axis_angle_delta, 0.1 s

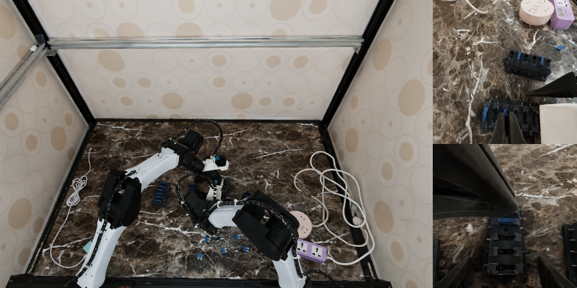R 343 -84 25, 73 -26 -63, -31 -95 4, 75. L 392 -91 80, -19 -75 -63, -97 22 2, 4. Camera -100 -74 929, 62 -1 -79, -2 -100 -1

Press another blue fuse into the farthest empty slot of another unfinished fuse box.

right position: -0.1 0.2 0.0; rotation: 0.85 0.00 0.52 0.7; gripper: 7.6
left position: 0.0 0.0 0.0; rotation: -0.53 -0.85 0.00 0.1; gripper: 0.0
